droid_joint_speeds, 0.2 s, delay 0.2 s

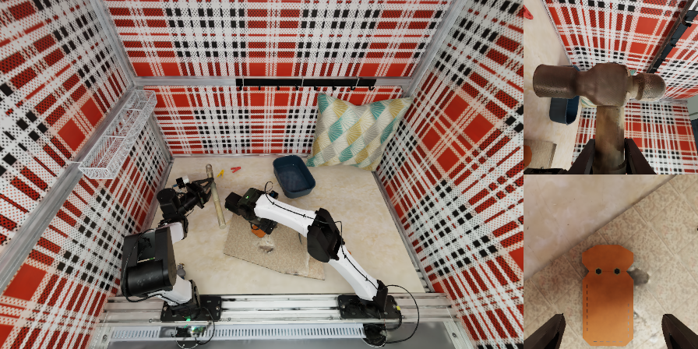R joints 58 142 130 -82 26 97, 308 51 76, 33 -27 -90, -62 -78 1, 82. L joints 14 87 32 52 53 -90, 394 259 220, 77 -63 -3, 6 2 100, 22. Camera -123 75 884, 64 -1 -76, -1 -100 1

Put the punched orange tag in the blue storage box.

[0.00, 0.00, -0.01, 0.01, 0.01, -0.01, 0.05, 0.00, 0.00, 0.00, 0.00, 0.00, 0.00, 1.00]
